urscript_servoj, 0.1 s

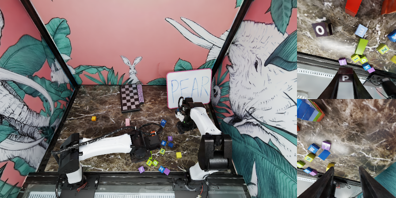R joints 2 91 68 -69 0 -22, 269 -294 105, -1 0 -100, 40 -92 -1, 59. L joints -72 107 86 -67 -1 -91, 106 -31 103, 1 -2 -100, 31 -95 2, 29. Camera -111 -73 895, 62 1 -78, 1 -100 0
servoj([0.0346, 1.5826, 1.1926, -1.2028, 0.0025, -0.3784]) # right
rq_move(93) # right
servoj([-1.2606, 1.8624, 1.5003, -1.1766, -0.0157, -1.5934]) # left
rq_move(176) # left

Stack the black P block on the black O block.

rq_move(91) # right
servoj([-1.0666, 1.7208, 1.3511, -1.1573, -0.0100, -1.4151]) # left
rq_move(206) # left
